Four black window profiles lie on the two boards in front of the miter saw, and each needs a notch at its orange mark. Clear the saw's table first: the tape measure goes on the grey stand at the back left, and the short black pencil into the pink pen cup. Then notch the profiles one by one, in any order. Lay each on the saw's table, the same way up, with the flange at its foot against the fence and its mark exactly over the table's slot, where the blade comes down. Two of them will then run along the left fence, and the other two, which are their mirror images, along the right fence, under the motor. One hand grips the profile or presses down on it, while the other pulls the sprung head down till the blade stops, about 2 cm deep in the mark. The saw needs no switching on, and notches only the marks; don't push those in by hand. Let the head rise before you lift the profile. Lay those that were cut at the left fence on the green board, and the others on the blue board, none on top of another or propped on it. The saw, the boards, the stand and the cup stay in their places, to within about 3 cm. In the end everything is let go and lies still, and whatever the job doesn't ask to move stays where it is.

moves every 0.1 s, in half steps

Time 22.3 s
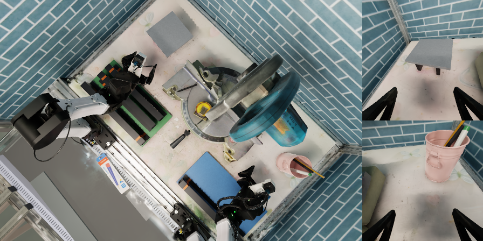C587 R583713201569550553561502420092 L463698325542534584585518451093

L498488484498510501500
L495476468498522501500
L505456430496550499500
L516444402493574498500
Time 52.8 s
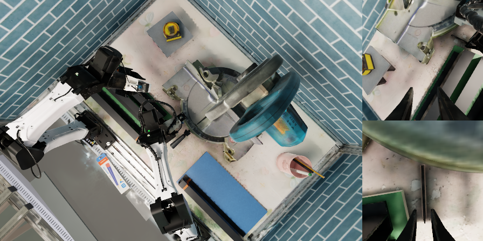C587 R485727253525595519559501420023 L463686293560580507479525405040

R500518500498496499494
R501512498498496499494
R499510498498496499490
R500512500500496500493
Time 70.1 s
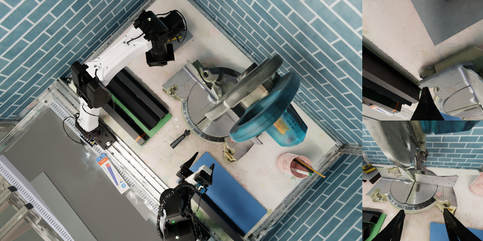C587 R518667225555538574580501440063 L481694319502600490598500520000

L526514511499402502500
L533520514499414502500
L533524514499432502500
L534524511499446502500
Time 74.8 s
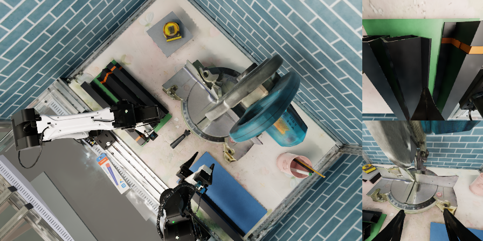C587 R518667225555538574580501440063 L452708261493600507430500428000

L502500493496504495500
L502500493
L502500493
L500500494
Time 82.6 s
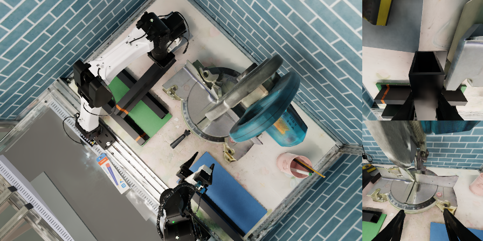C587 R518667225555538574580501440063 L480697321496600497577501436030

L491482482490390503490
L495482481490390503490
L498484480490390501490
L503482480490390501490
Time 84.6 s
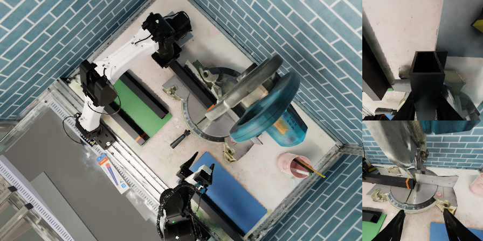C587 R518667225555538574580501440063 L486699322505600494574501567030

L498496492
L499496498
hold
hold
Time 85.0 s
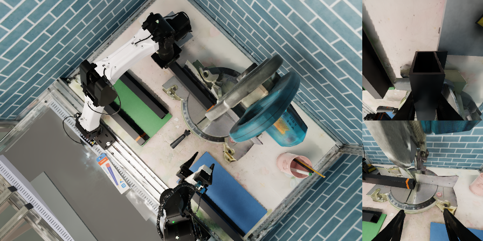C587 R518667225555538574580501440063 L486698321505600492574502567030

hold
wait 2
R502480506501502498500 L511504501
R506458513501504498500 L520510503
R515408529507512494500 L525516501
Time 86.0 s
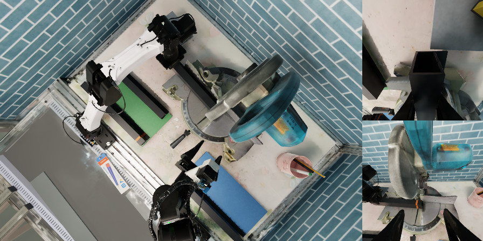C587 R520636238563527572574507433063 L490700321505600493575501566030

R539362535499530482500 L504512501
R534398524496524485500 L501512504
R529430513492520486500 L501510504
R522476498487514489500 L501512504
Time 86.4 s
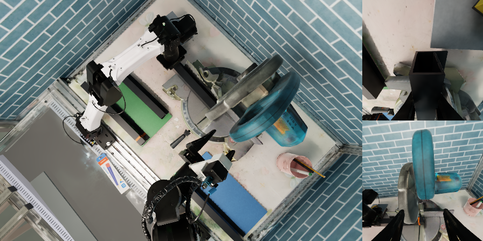C587 R524617244572521566566508426063 L490700320505600493575501567030

R513500496487510491500 L501512504
R510514493488506493500 L501510504
R509514495490504494500 L499506504
R507514496491504496500 L501502504
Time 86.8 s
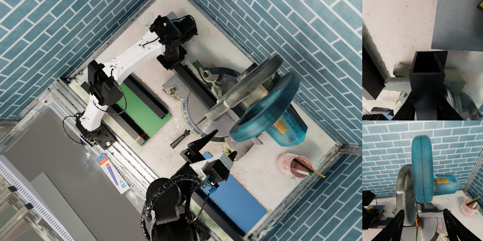C587 R524616243573521565565505424063 L490701320504600492574502567030

R507514496491504496500 L501502504
R506512498493504496500 L501502504
R504508501 L501500504
R502506501 L501500504
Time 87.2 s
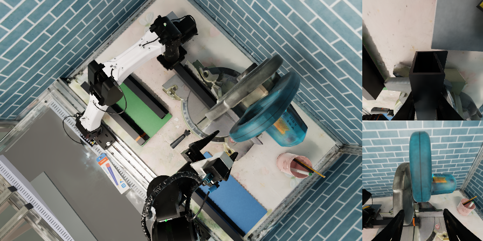C587 R525617243575522563564501423063 L490701320504600492574502567030

R501504502 L501500504
R499504502 L501502504
R499504502 L501500504
hold
hold
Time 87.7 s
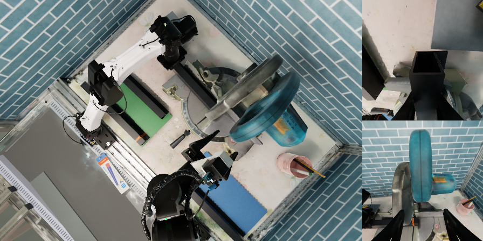C587 R525618243575522562564500423063 L490701320504600493574502567030

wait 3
R506490507
R514480513
R530466525
R538450533
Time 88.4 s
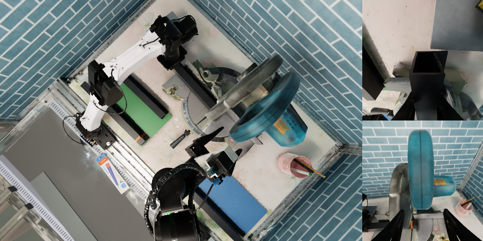C587 R529616246577522560562499421063 L490701320504600493574502567030

R538456533505494503500
R532470532502492501500
R521488531501490502500
R518490532502490501500
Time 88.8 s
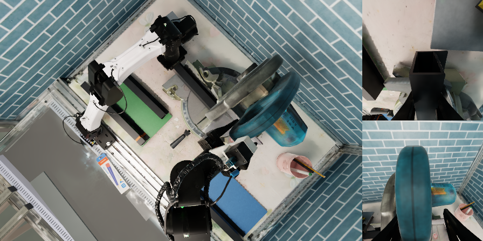C587 R536614250578522559561498421063 L490701320504600493574502567030

R507488525505490503460
R500480515507492502460
R494474508509492504470
R503474495508498500485
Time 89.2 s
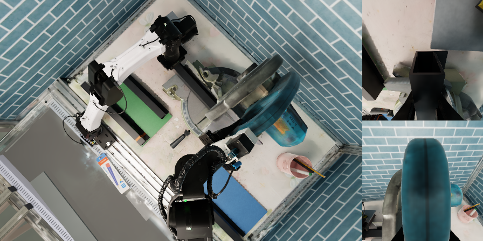C587 R536615253575524562564498423031 L490701320504600493574502567030

R503474495508498500485
R503474497508498500485
R495484491508498500490
R487492485508498500490
R471516471510498497490
R454538457510500497490
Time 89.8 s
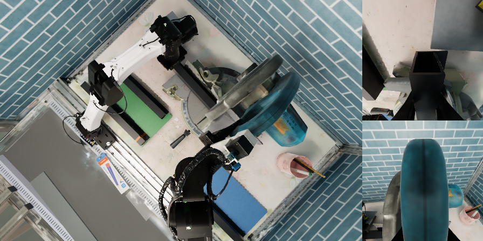C587 R536616252575520563564500423030 L490701320504600493574502567030

R440568442507502496490
R428590431
R423608428502502499490
R423618428
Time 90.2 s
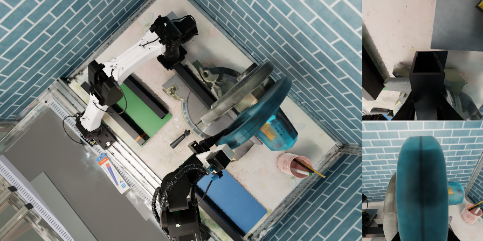C587 R528625246575514564565501424030 L490701320504600493574502567030

R429624433500504500490
R434628438500504500490
R442628444502504499490
R448626450
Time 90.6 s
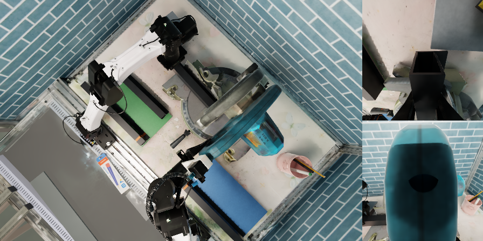C587 R521641240576511565565501424030 L490701320504600493574502567030

R454626455501504498490
R459626460
R464624462499504498490
R470616467502504499490
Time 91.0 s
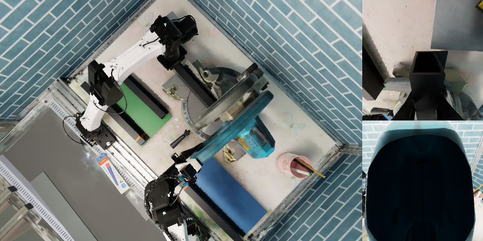C587 R517653236576507565565502424030 L490701320504600493574502567030

R473616470
R475624472498504499490
R476628474
R478630475496504499490
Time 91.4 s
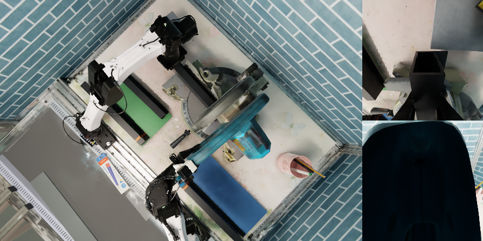C587 R515660235576503564564503424031 L490701320504600493574502567030

R481624478
R481628478494502500490
R483632476495500504490
R483640476493498504490
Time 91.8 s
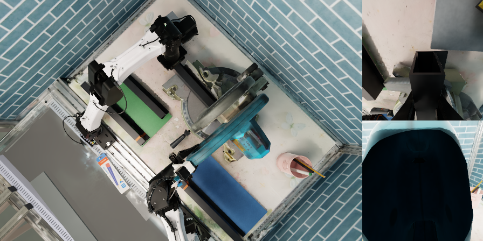C587 R515661235578499563563504422031 L490701320504600493574502567030

R483610478490498507490
R500500500500500500490
R500500500
R500506500
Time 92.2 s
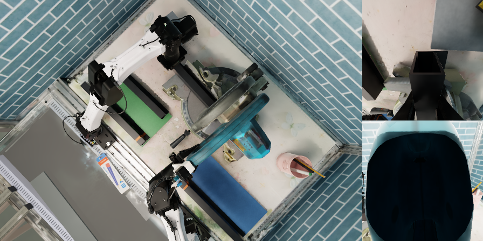C587 R515660235578498562562503422031 L490701320504600493574502567030

R496514499
R494518500
R494520500
R487524491491494511490
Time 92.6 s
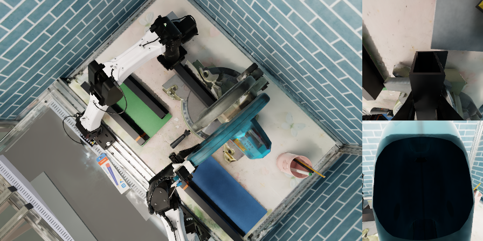C587 R516659235578498562562502422031 L490701320504600493574502567030

R483528484481490520490
R498476494479492521490
R511432503480494518490
R525404514483494515490
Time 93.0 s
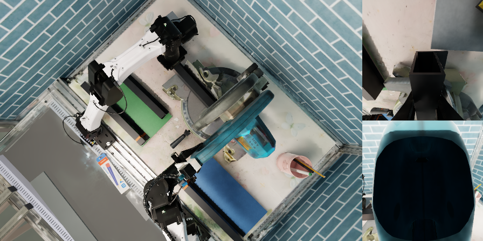C587 R518649237577508563563500422031 L490701320504600493574502567030

R535388521487494514490
R539396526492494515490
R541404528493498512490
R538426525493498510490
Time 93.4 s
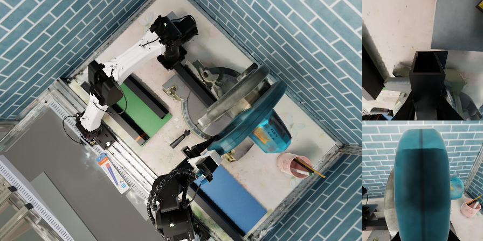C587 R526629244576514564564501423030 L490701320504600493574502567030

R538438523493498510490
R530454518492498509490
R525464516494498508490
R517478510494498508490
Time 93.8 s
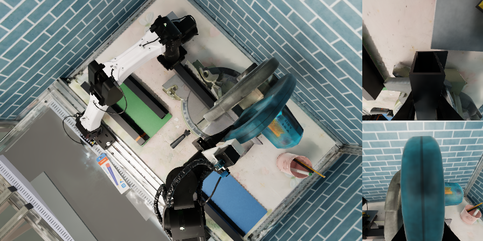C587 R533618250575517564565501424030 L490701320504600493574502567030

R514486504494500508490
R505498496495500505534
R500508492495500505534
R476520474495500505524
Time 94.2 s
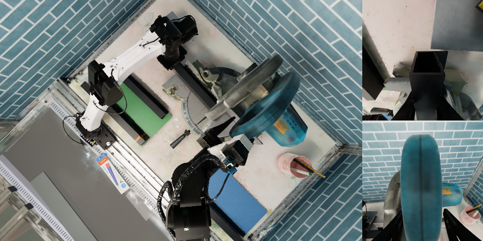C587 R535616251575520563564500424063 L490701320504600493574502567030

R460522461497498505500
R444524449
R439526440500500506500
R460520455502504506500
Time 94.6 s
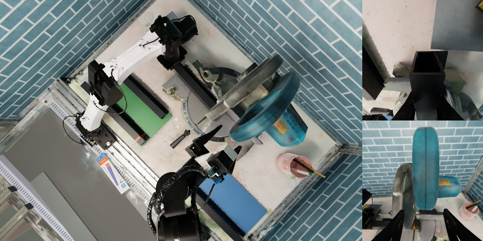C587 R527618245573521565567501426063 L490701320504600493574502567030

R481518470499506504500
R497520482499506502500
R496520487
R495518489
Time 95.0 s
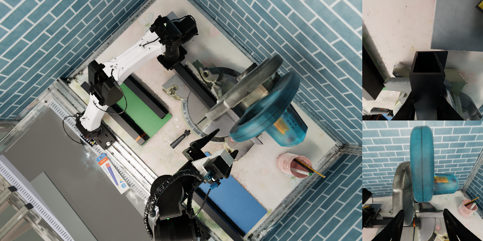C587 R526619244574521564565501424063 L490701320504600493574502567030

R495514489
R495508491
R496502493
R498500494
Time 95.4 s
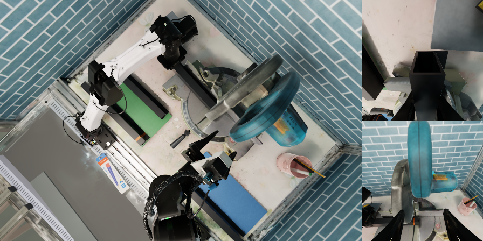C587 R525620243574522563565502424063 L490701320504600493574502567030

hold
hold
hold
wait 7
R490512488496496499494 L485490492
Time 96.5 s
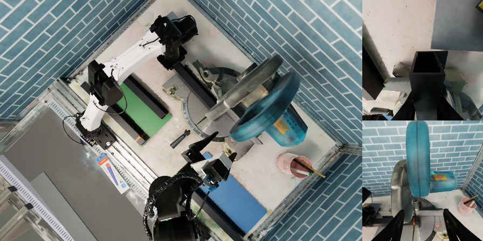C587 R525620242574522563565502424062 L490701320504600493574502567030

R481522476494492500494 L470480482498500499490
R457550444485480500500 L440470488
R441566417482472501500 L416460497496500499490
R425594432471456502500 L383460542496496499490
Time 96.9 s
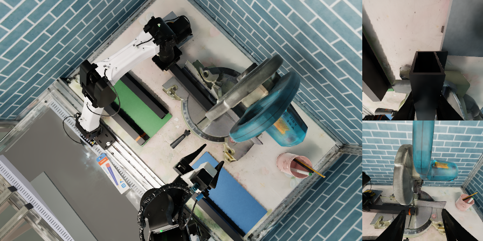C587 R518629233567527569573494432058 L483701321504600492574503568030

R417612463464444504500 L365462580499496496490
R415632524454434505500 L358466601498496494490
R411644567447424503500 L361470598
R407644591445418503500 L396472565497506497490
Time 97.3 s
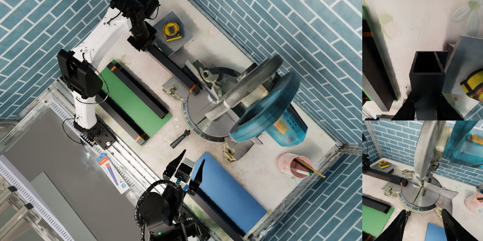C587 R506649232544545577590482459058 L460698341507600495567499574030

R406642600447414503500 L430476539495510497490
R400638601450410506500 L467492501490512501490
R397634600450408508500 L488502479486514502490
R397630598452406507500 L494502471486510502490
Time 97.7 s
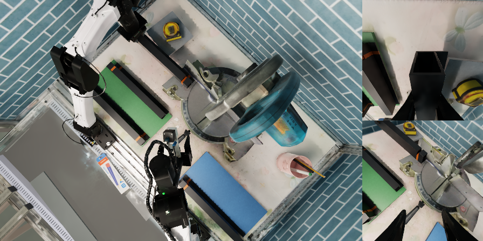C587 R495674245515571569597477503058 L454696347507600496569498573030

R397618598455406511500 L494496473488506501490
R398602595460410511500 L495494474490504501490
R404598587460414511500 L497494474490504501490
R411588575462422511500 L498496478492504500490
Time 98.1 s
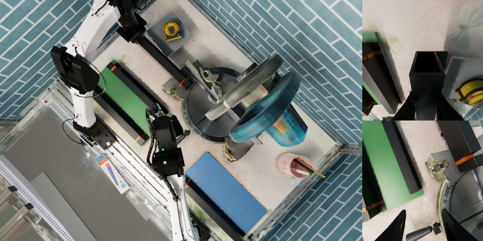C587 R482693261488585551588485545058 L454697345506600494570500571030

R419582565461430509500 L499496484494502500490
R435564543467444507500 L501496489
R449550527471456508500 L502496493
R470534498477470507500 L503496497
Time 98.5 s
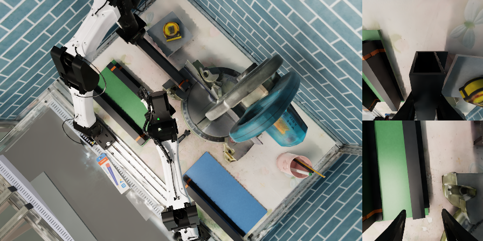C587 R474702272477591535575493566058 L453696344506599491570502571030

R484520488483480507500 L502496499
R491514482487488506500 L502496499
R492512488491492507500
R492510494493494506500
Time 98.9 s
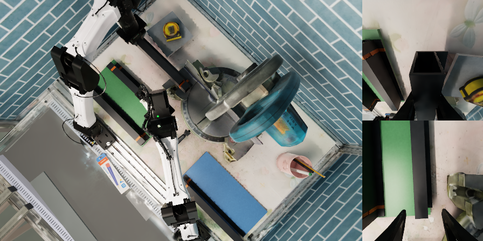C587 R473703270475592530572496570058 L454696343506599491571502571030

R493508498494494508500
R494508500495496505500
R496508499497498505500
R499508498
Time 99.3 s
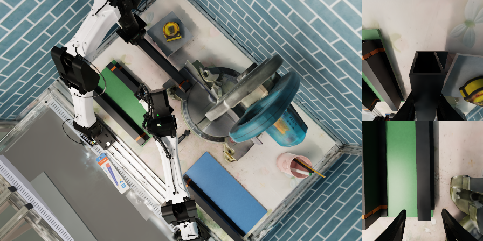C587 R471703270472592528570499572058 L454696343506599491571502571030

R499506498
R502506499
R504506499
R504506499
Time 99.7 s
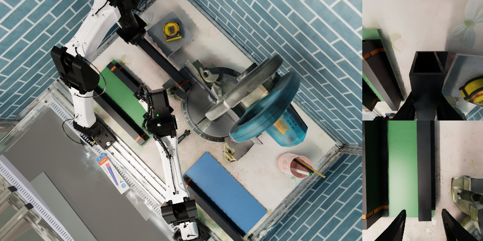C587 R471703270471592528570500572058 L454696343506599491571502571030

R504506499
R504504501
R503502503
R503500503
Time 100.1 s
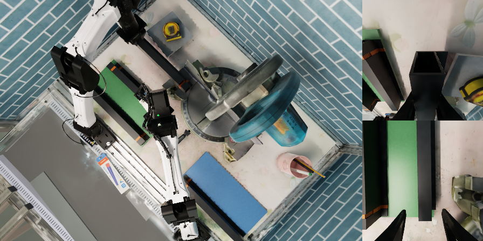C587 R471703270471592528570500572058 L454696343506599491571502571030

hold
hold
hold
hold
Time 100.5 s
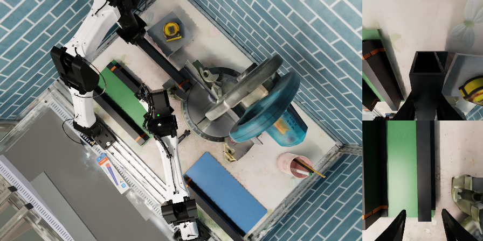C587 R471704270471592528570500572058 L454696343506599491571502571030

hold
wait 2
R495520505
R491540511
R483568519
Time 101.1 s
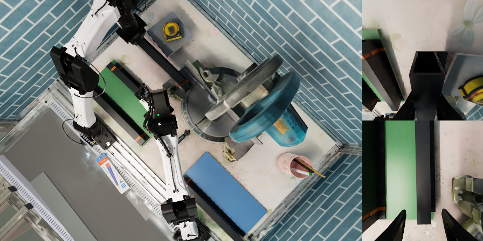C587 R471706271471592528570500572058 L454696343506599492571501571030

R478588525
R483578521
R483556515
R484522511506500500460
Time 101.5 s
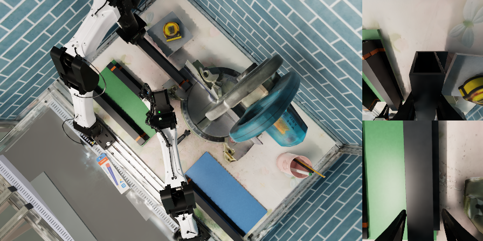C587 R471720273472592526570502571049 L454696344506599492571501571030

R485498513508498500460
R484492509506498500461
R486492508506498500470
R486492508506498500470
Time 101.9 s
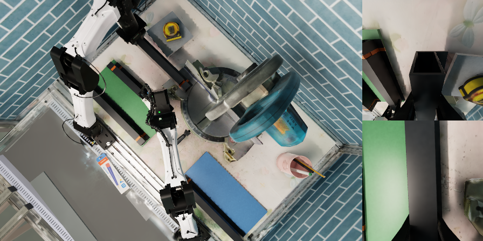C587 R471720273472592526570501571030 L454696343506599492571501571030

R486492508506498500470
R488474501
R490458494
R497412476
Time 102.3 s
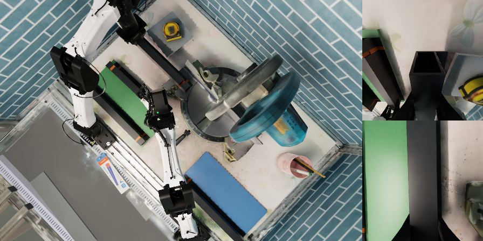C587 R469720273472592527570500572030 L454696343506599492571501571030

R502364462505500503490
R524338431505500505490
R542324413510502506490
R572356394512504507490
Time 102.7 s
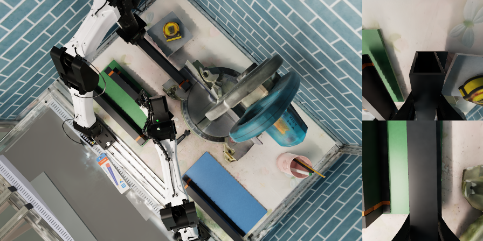C587 R472706262473593525570501571030 L454696343506599492571501571030

R596400390512504507490
R616442388510504507490
R616460394512502507490
R603458400517498508490
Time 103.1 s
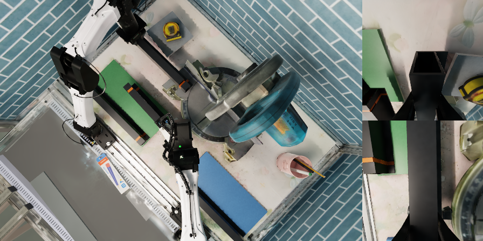C587 R492702239477595522575503566030 L454696343506599492571501571030

R593448403521496509490
R589444404524494510490
R592450401521494509490
R592460393517492508490 L485502485
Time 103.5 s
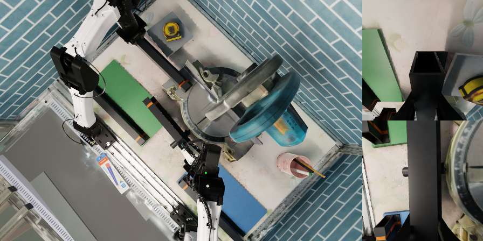C587 R511699222478593528578500563030 L454696343506599491571502571030

R590468385513490509490 L471502473
R590472385511488509490 L439498440
R589474388509486510490 L416490422
R589478417509484510490 L393486408507500496490
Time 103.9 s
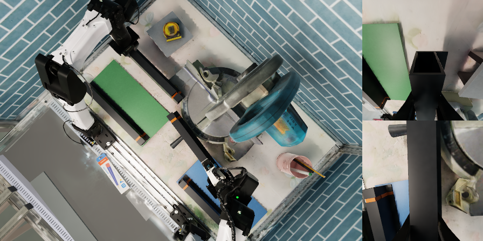C587 R533698204480594529581499558030 L444697329504599488571506570030

R584482443509482510490 L385488410509500495490
R579482484512480511490 L394504418507502496490
R583480516513482511490 L403520422506504498490
R580476540515484510490 L433548448
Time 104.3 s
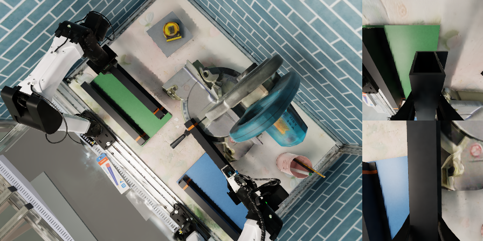C587 R551700200479594528579499561030 L425697312507599490570503572030

R578476548513488511490 L459568472
R575478552513490511490 L484582501
R574478550512494513490 L494588514
R554486535508496514490 L498570521
